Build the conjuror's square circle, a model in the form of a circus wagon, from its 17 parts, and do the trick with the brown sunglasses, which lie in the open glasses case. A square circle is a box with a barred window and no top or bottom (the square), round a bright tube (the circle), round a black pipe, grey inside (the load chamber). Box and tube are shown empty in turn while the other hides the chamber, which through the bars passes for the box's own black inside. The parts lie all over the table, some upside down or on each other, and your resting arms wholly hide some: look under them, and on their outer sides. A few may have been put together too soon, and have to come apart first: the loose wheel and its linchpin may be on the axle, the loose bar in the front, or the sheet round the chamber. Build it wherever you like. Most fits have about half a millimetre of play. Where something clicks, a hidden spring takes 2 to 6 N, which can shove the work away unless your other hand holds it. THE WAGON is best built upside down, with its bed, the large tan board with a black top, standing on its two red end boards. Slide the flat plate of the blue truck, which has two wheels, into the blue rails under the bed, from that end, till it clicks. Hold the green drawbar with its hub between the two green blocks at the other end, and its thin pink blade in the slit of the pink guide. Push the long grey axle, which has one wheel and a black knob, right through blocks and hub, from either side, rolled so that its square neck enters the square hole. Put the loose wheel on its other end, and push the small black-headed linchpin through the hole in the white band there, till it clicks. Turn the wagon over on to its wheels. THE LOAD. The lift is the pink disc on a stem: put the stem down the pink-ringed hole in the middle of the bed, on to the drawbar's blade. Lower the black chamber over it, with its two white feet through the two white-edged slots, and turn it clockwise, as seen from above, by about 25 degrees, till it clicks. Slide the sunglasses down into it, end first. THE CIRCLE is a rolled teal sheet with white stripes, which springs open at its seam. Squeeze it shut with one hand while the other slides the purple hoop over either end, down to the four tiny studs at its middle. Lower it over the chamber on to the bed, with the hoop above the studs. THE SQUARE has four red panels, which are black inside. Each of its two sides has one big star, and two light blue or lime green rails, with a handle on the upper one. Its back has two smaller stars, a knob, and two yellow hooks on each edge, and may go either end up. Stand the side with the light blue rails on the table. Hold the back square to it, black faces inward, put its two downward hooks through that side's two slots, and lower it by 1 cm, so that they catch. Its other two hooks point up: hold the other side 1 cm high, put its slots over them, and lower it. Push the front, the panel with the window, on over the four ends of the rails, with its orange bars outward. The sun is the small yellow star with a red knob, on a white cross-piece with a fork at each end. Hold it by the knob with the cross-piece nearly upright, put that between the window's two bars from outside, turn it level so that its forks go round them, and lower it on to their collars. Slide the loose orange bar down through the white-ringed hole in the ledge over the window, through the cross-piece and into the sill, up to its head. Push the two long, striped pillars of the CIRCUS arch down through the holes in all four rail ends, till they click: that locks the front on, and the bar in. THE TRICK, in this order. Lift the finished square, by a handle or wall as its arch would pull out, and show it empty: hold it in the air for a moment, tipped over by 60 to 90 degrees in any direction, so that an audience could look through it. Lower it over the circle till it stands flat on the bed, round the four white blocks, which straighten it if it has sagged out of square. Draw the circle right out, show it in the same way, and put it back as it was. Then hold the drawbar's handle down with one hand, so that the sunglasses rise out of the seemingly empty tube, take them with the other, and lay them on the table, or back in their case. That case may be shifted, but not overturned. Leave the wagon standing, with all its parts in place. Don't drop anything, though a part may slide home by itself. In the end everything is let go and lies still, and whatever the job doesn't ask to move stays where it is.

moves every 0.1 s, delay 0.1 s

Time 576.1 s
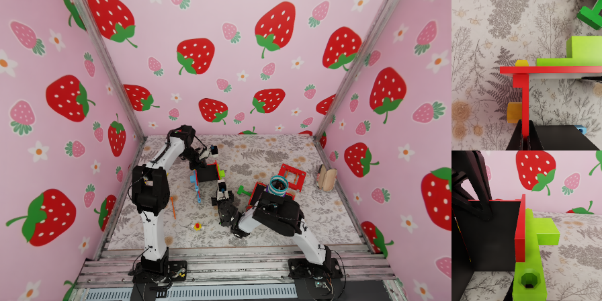C548 R500691373481504598598500519005 L484682389548587509518501402005

R497503497 L503499499
R497503497 L502500499
R497504497 L502500499
R497506497 L502500499
R497507498 L502500499
R498507498 L502500499
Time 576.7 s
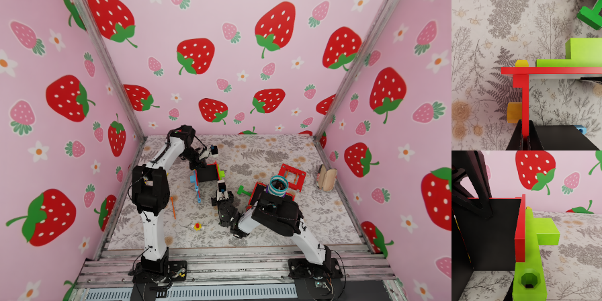C548 R500692373481504598598499519005 L484682389548587509518501402005

R499503499500500499496 L501500500
R500499500501500500496 L500500500
R501497501501501500496 L499500500
R501496501
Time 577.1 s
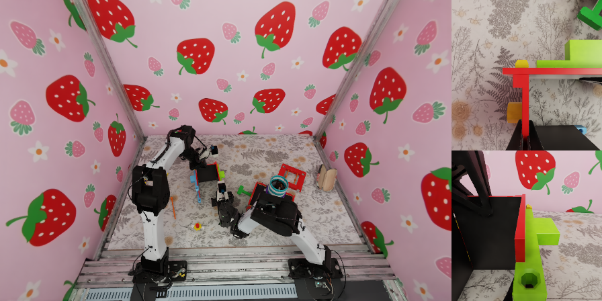C548 R500693373481503598598499519005 L484683389548587509518500402005

R501496501
R501497501
R501496501
R501496501
R501497501
R501497501
R501497501
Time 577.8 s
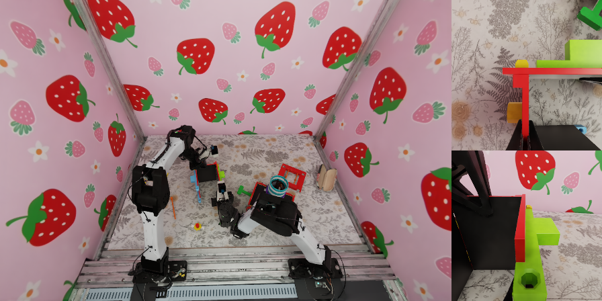C548 R500693373481503598598499519005 L484683389548587509518501402005

R501497501
R501497501
R500497501
R500497501
R500497501
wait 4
R500499500500500501530
R500498500500500501530
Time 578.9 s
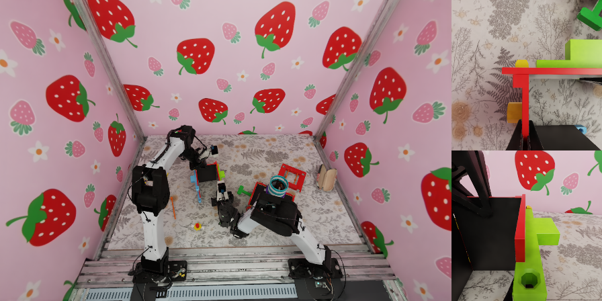C548 R500692374482503598598499519013 L485683389548587510518501402005

R501499500500500501521
R504503500
R504504500
R504504500
